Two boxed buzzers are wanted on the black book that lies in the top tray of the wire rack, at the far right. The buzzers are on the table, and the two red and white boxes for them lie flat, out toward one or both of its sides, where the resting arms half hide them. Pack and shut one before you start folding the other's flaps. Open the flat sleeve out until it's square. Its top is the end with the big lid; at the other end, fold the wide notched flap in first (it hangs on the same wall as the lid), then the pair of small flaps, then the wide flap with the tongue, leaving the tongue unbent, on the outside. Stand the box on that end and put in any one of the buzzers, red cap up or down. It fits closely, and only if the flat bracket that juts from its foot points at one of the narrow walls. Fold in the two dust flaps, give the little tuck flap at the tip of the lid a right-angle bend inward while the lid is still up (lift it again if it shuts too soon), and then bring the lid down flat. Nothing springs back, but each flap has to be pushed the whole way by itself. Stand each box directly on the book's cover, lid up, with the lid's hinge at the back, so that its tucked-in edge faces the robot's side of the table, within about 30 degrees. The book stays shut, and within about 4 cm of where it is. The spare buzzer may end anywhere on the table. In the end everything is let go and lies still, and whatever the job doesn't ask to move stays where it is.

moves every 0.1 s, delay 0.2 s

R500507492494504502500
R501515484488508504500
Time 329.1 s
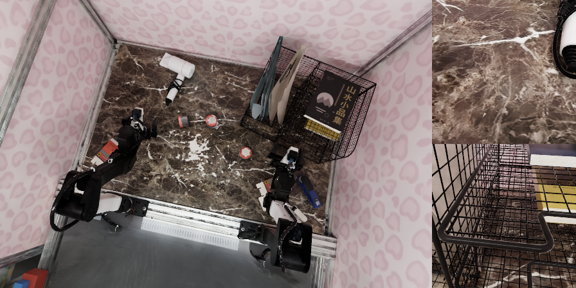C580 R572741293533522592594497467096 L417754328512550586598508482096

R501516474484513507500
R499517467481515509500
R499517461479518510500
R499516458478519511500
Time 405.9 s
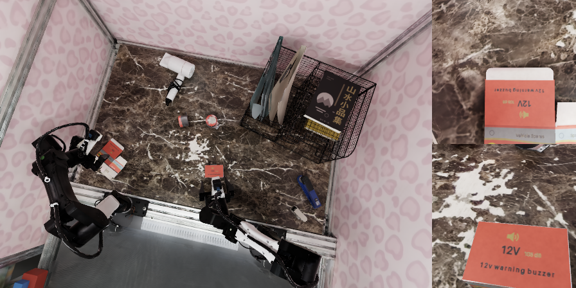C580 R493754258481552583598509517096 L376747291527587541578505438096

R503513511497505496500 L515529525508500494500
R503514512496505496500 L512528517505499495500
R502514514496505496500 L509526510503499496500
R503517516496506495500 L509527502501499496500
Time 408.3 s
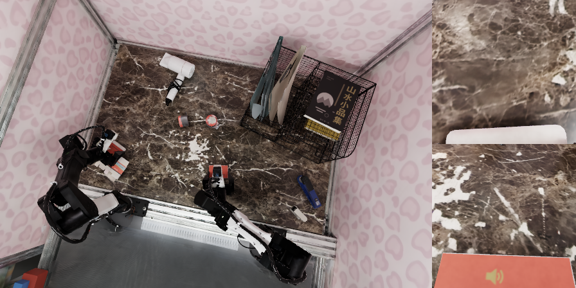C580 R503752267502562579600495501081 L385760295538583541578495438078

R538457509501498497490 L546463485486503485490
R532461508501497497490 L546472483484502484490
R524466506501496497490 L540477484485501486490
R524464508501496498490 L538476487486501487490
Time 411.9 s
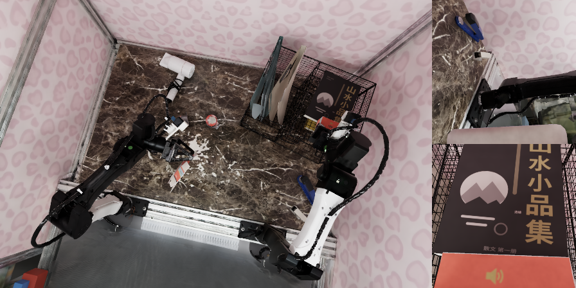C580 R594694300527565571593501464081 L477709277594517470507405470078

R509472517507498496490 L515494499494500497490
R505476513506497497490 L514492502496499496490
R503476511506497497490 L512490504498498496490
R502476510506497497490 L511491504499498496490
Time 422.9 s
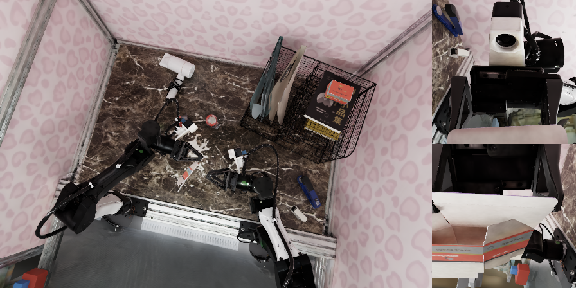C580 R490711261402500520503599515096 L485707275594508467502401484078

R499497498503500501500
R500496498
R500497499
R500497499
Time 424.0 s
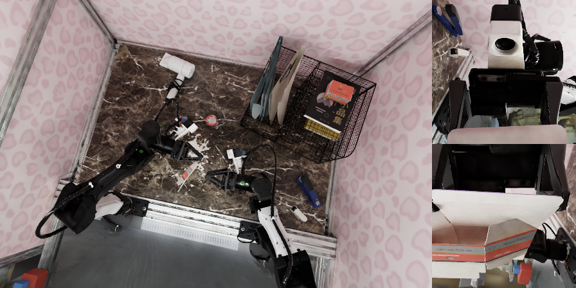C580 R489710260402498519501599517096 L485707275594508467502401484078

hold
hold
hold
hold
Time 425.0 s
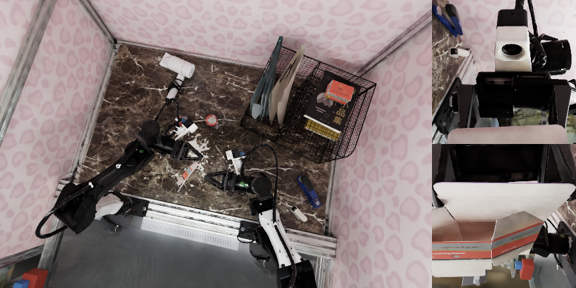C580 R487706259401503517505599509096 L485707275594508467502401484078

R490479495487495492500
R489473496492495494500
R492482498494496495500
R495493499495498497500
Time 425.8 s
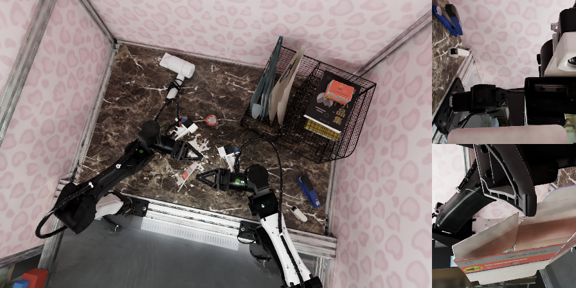C580 R483694258401512510512599500096 L485707275594508467502401484078

R478500511
R478497512500500501500
R487499507
R494503502501499502500
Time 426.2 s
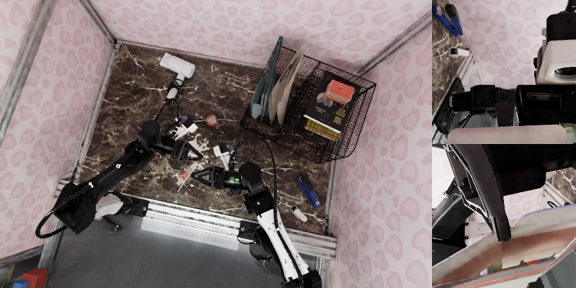C580 R478698259401515509514599498096 L485707275594508467502401484078

R501507495
R505513490500499501500
R507515489501499502500
R508515492503499504500
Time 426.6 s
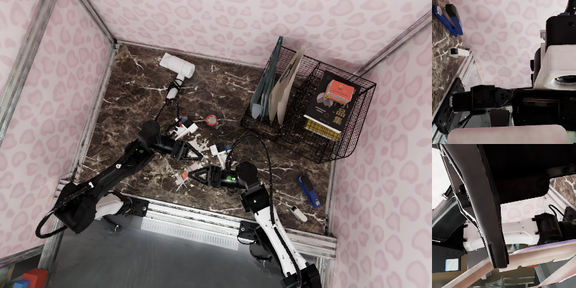C580 R478699259401513509513599501096 L485707275594508467502401484078

R505515496505498506500
R504512500507498507500
R501504501507498506500
R496500503506498507500
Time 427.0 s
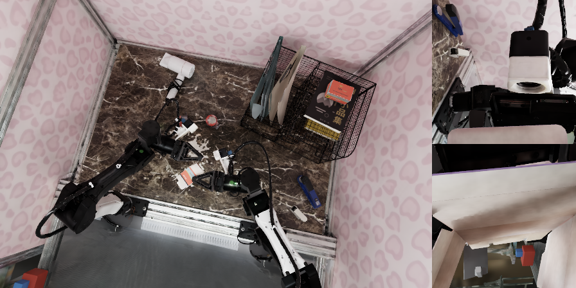C580 R480707257401509510509599504096 L485707275594508467502401484078

R493498504505498507500
R492500505503497507500
R494500504501498506500
R493498502501498506500
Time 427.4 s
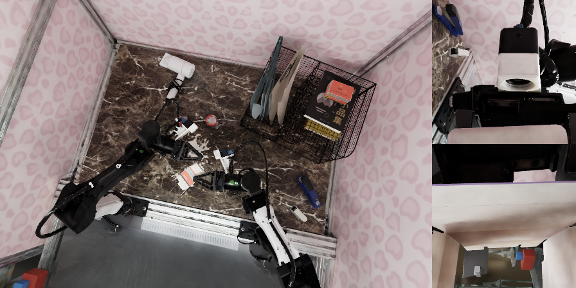C580 R479708259401504510505600509096 L485707275594508467502401484078

R492497501501497505500
R491499503501497505500
R492501503500498504500
R494499501500498503500
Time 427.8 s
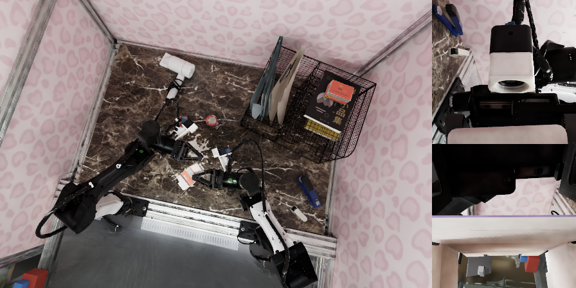C580 R477709260400498509499599511096 L485707275594508467502401484078

R496498499
R497499500499499501475
R497502500497499500475
R497503500497499500486
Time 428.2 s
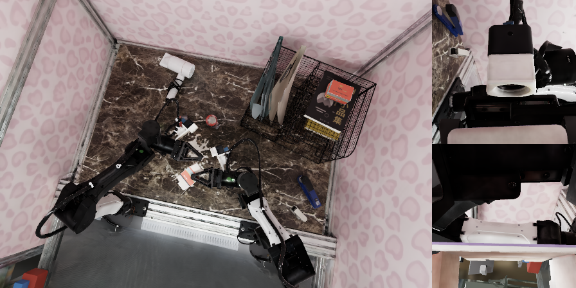C580 R476708260400496508497599513083 L485707275594507466502401484078

R497501500498499500490
R498501500498499500490
R498501500498499500490
R498501500
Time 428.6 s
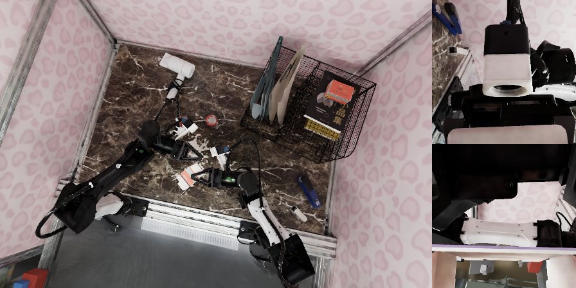C580 R476708260400496508497599512082 L485707275594507466502401485078

R498501500
hold
hold
hold
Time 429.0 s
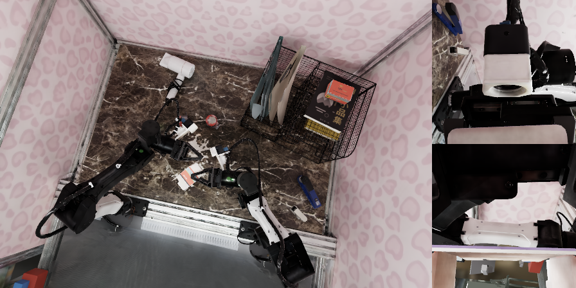C580 R476708260400496508497599512082 L485707275594508466503401485078

R499497509498502500490 L501498511500496500490
R500493518497504501490 L502495521500492500490
R501490526496506502490 L502492530499490500490
R503488531495508502490 L504490535498488501490
R504487532494509502490 L506490537497488501490
R504487531494509503490 L506490535497489500490
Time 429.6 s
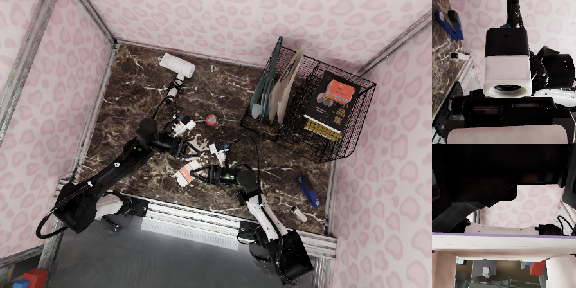C580 R476707265401495510496599510082 L484706281596507472504401487078

R503491522495506502490 L505493525498492500490
R502494514496504501490 L504496516499495500490
R502496508498503501490 L504496509
R502497506 L504497506
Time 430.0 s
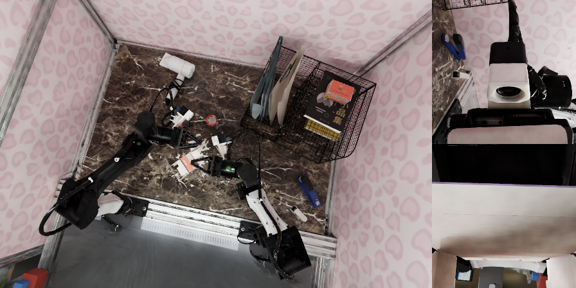C580 R476704271402494516495600507082 L484704288598508480506401490078

R502497505 L504497506501498500520
R502497505 L504497505501499500520
R502498504 L503497504500499500514
R503498503 L500501503
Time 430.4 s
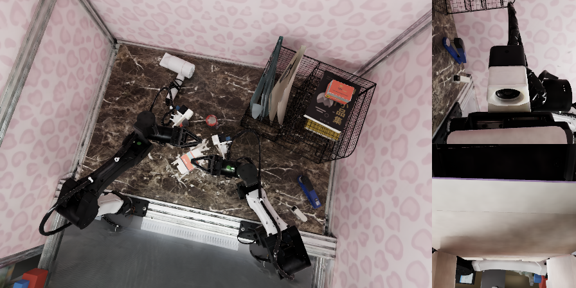C580 R476704272402494517494600504082 L486703289598508481505401488096

R503499503 L499503501
R503499502 L498503501
R502499501 L492501505498498500500
L487500510498496500500
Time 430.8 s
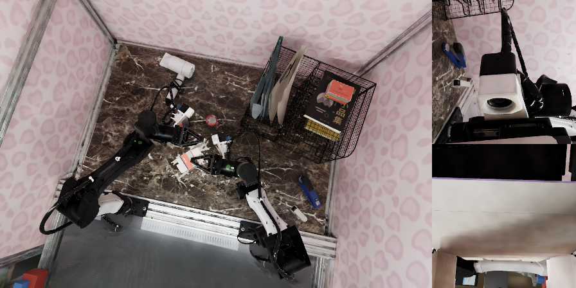C580 R476704272402494517494600503082 L486703290598508482505401488096

R501500500501500499490 L482498514500494499500
R501501499 L479497514501494499500
R511504499499500498490 L477496510500494497500
R521505500498501496490 L475495505499494496500
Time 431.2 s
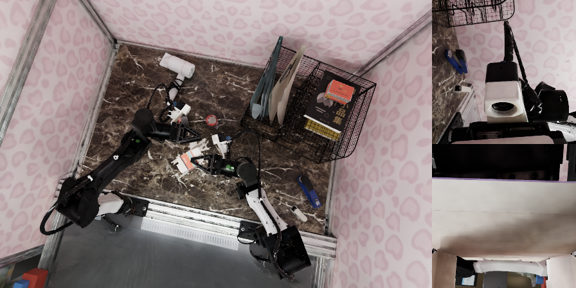C580 R476705273402495518495600504082 L482702296599507489506401488096

R530506499497502495490 L481495498499489494500
R532507495497502495490 L490493494501484491500
R531510492496501495490 L496494491501481490500
R530515492495501494490 L499495492500479490500
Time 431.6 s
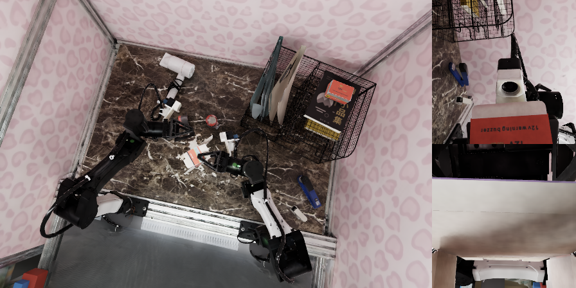C580 R486704276403497525498600504082 L477704297600503501503400491096

R529515492494500494490 L499496494499477490460
R529515491494500495490 L498496496498475490460
R529514491495500495490 L500499492498475490460
R528514491495501496490 L502500488498476491460
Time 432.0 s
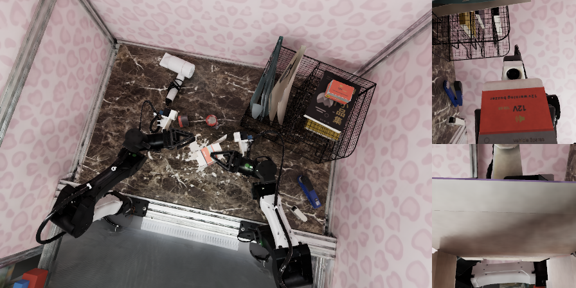C580 R496705277405502531503600502082 L478707293599498517499400494057

R518512490496499497490 L500498492499482493460
R511510490497498498490 L498496494499486494472
R507508490498497498490 L497496496500489495488
R507506491499498498490 L498500491499492496500
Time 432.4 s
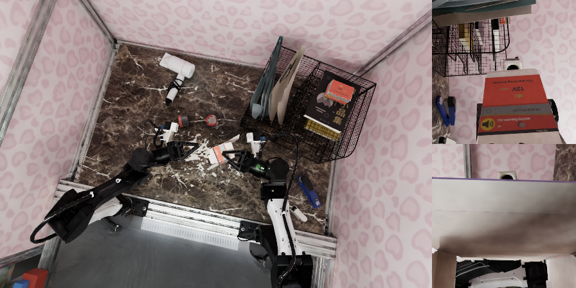C580 R504707278407506535507600499082 L481709288594494533495400496000

R507503492 L499501488499495497500
R505501492501498499490 L498500491500496497500
R504500493 L497499492500496497500
R504499493 L497499491500497497500
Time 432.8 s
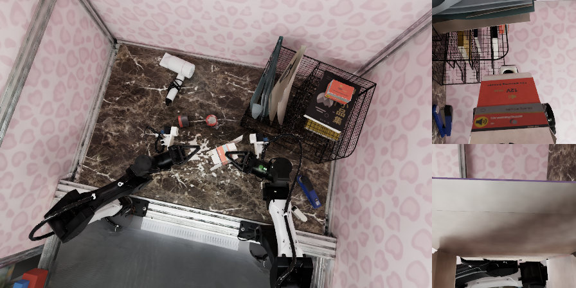C580 R507708278407508537508600499082 L483710285593494536494400497000

R503498493501498499490 L498501491499498498500
R503497494 L498501491
R501496493502497500490 L497500492
R501495494502497500490 L496500494
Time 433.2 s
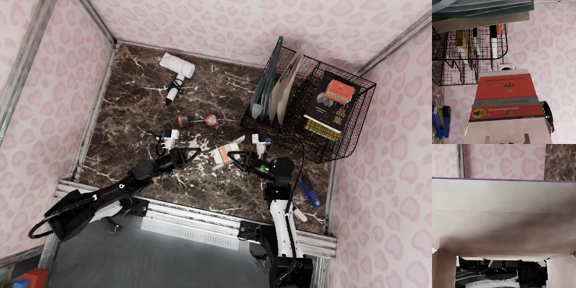C580 R508709278408509538510600499082 L484710283592493538493400497000

R499495493502497500490 L495500496
R498495493501497500490 L495499497
R498494494501497501490 L495499496
R498494494501497501490 L495500496
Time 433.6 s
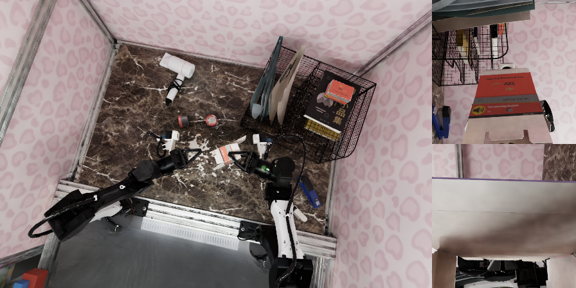C580 R509709278408510538510599499082 L484711283592493539493400497000

R498495495501497501490 L496499496
R499496496 L498497497
R499497498 L499498499
hold
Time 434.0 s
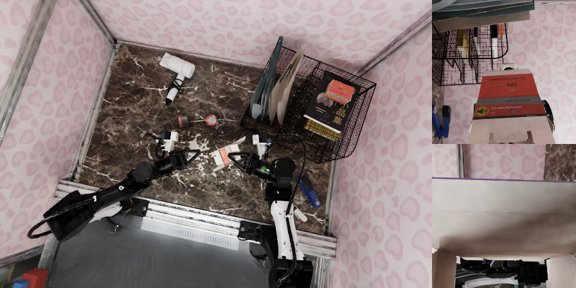C580 R508708277407509536509600500082 L483710282592492539492400497000

hold
hold
hold
hold
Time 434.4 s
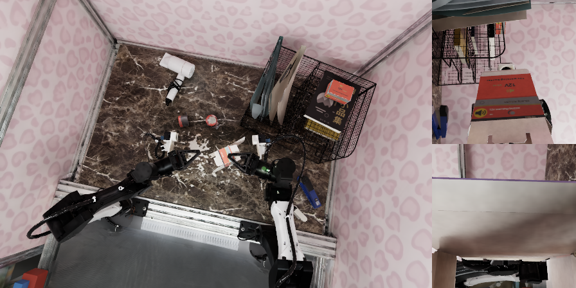C580 R508708276407508535509600500082 L483710282592491539492400497000

hold
hold
hold
hold
